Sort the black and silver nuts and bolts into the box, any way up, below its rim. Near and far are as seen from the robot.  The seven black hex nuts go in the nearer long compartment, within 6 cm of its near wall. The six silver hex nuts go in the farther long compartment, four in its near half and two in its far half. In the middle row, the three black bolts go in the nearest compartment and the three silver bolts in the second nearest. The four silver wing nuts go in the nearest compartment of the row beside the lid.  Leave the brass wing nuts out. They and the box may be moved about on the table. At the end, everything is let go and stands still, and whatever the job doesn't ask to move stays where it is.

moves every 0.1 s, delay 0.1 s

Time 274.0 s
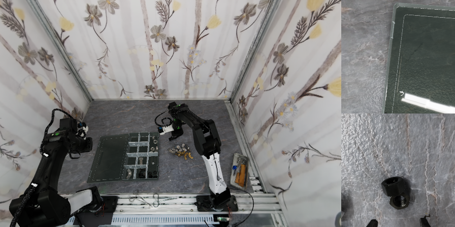C551 R508715378486599495479501598036 L392685342495595532599500516020

R496515499
R496515498
R496515497
R496515497
R496515497
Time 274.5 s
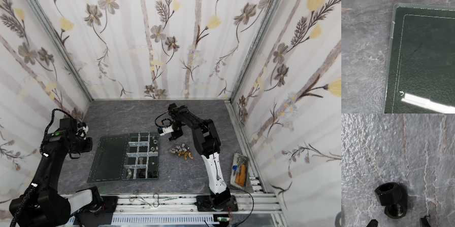C551 R508718378485599496480500598036 L392685342495595532599500516020

R496513496
R496510496
R496508496
R496507496
R497507496
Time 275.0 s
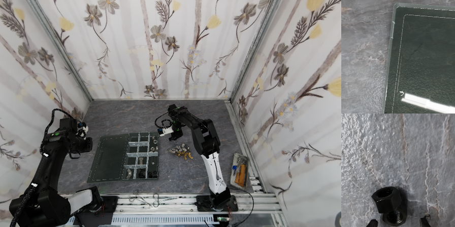C551 R507720378485599497480500598036 L392685342495595532599500516020

R497507496
R498506496
R498504497
R499502499
hold
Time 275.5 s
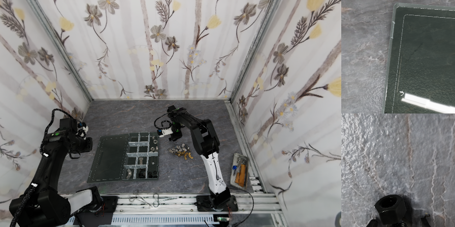C551 R506722377485599496480501598036 L392685342495595532599500516020

hold
hold
hold
R501500500500500499463
R501500500500500499463
R501500500500500499480
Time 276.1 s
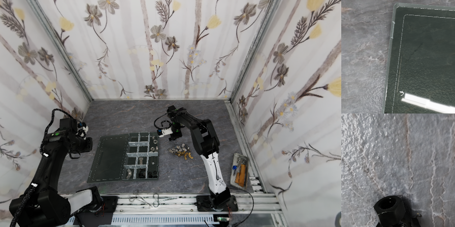C551 R506722377485599496480501598021 L392685342495595532599500516020

R501500500500500500480
R501500500500500500480
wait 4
R500488499
R500476499
R497464493500497499490
R493454489502494499490
R488451480503488498490
R487450473503483497490
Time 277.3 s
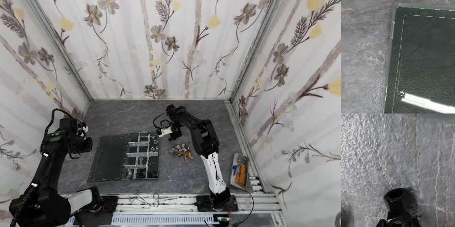C551 R505718375487599492478505597021 L392685342495595532599500516020

R485451469504478497490
R486454469504476497490
R488460467504475497490
R488464467503474497490
R489467467503473497490
